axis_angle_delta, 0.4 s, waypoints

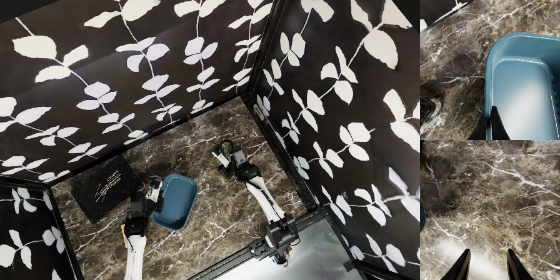R 418 -273 134, 45 32 -83, 31 -93 -19, 41. L 445 30 138, 36 -57 -74, -77 -63 10, 7. Camera 266 -115 1415, 22 -13 -97, -49 -87 1

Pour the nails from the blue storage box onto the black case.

right position: 0.1 0.1 -0.1; gripper: 4.2
left position: -0.8 -0.4 -5.9; rotation: -0.10 0.99 -0.10 5.3; gripper: 0.0
